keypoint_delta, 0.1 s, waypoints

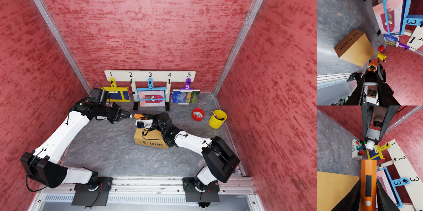R -92 661 448, -77 22 60, 22 -78 58, 28. L -181 612 431, 63 70 33, 43 -67 61, 25. Camera 881, 0 77 63, 100 0 0

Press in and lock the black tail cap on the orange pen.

R500499500507479515494522483 L503502503485520486507486517
